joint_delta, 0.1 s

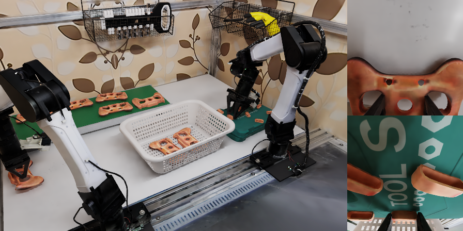R joints -10 84 51 -63 -22 78, 217 -275 74, -1 39 -92, -100 -2 0, 30. L joints 30 118 86 -60 1 108, 327 495 37, 0 -3 -100, -98 -21 1, 42. Camera -474 383 634, 74 -42 -52, -49 -87 -1

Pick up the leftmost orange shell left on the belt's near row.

R500500500500500500470 L500501501495504500458
